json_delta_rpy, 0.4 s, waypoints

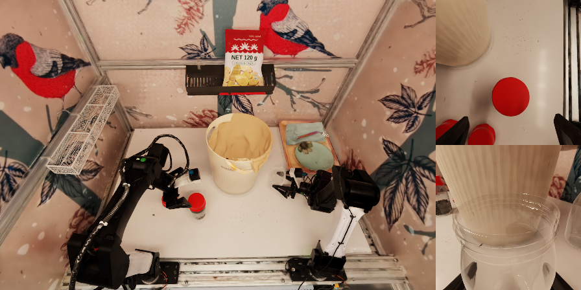R 348 -219 63, 44 89 -11, 90 -44 -2, 71. L 225 169 195, 4 -57 -82, -99 -10 3, 90. Camera -121 60 889, 64 -1 -77, -2 -100 0

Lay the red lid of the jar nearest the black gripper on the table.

{"right": {"position": {"x": 0.3, "y": -0.3, "z": 0.0}, "rotation": {"roll": -0.1, "pitch": -0.2, "yaw": 0.3}, "grip": 0.32}, "left": {"rotation": {"roll": 0.0, "pitch": 0.1, "yaw": 0.0}, "grip": 0.96}}
